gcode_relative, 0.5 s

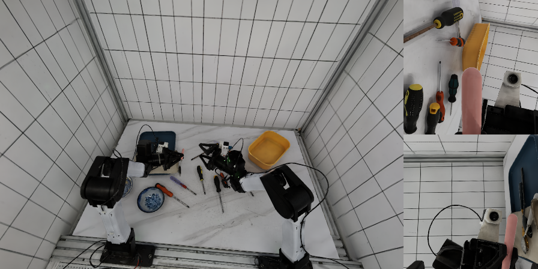R 412 49 160, 55 84 -4, -3 -3 -100, 80. L 406 152 113, 41 -88 -23, 22 -15 96, 11. Camera -107 21 857, 67 4 -74, 8 -100 2

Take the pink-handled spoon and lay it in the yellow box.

T1 G91 G1 X0.7 Y0.9 Z0.0 A-0.2 B0.1 C0.0 S79.9
T2 G91 G1 X-5.4 Y-11.5 Z0.2 A-3.7 B-0.4 C0.0 S0.0
